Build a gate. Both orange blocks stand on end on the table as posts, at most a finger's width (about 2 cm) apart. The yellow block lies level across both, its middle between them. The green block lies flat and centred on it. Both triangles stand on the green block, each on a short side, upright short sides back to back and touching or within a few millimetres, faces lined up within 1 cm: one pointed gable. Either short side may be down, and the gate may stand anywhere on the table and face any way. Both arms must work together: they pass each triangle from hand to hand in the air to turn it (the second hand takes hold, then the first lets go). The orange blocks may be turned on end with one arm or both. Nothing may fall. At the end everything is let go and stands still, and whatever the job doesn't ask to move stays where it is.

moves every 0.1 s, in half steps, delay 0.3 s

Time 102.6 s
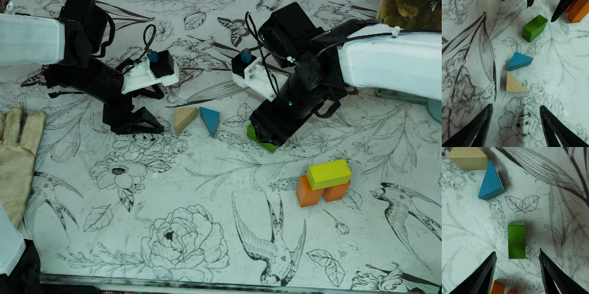C558 R525661357476595521566500575064 L476660364567573507508503400073

R496546497 L523536507
R501540494496500497490 L517530505500498502492
R504534493496500497490 L514528503500498502492
R506524491498500498494 L507522504499498504495
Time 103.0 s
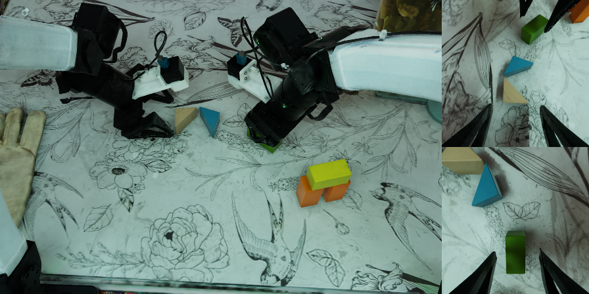C558 R523665359475594522566500575064 L480664363568573506507502400073

R506520489 L506516503
R508516489 L501512504
R508514489 L501512504
R508514489 L501512504
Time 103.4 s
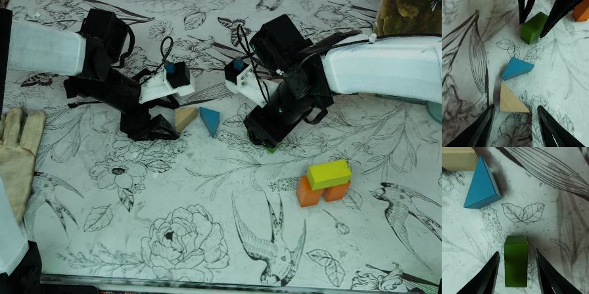C558 R523668359475594522566500575054 L482666363568573506506502400066

R508514489 L501512506
R508512489 L499512504
R505506495 L499508504
L498504502
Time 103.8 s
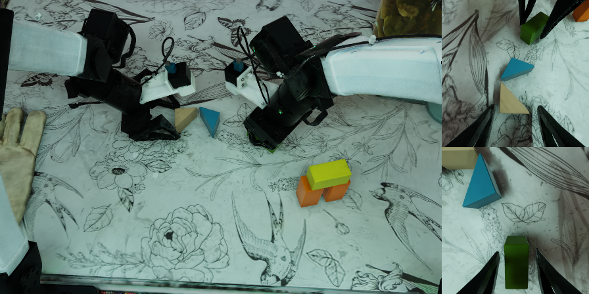C558 R523669359475594522566500575054 L482667363568573506506502400066

hold
hold
hold
hold
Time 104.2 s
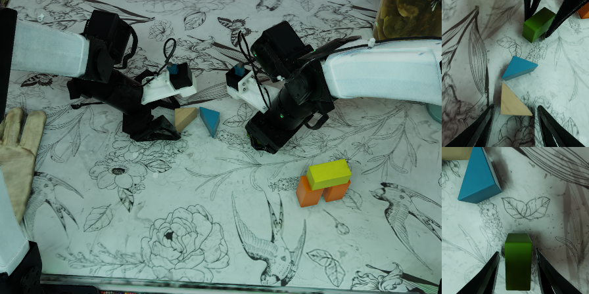C558 R523670358476595521566501575054 L482668364567574507507502400066

hold
R500500500500500498464 L500500498500500498463
R500500500500500498464 L500500500500500498463
R500500498498500500481 L502498500500500500481
R502500498498500500490 L502498500500500500489
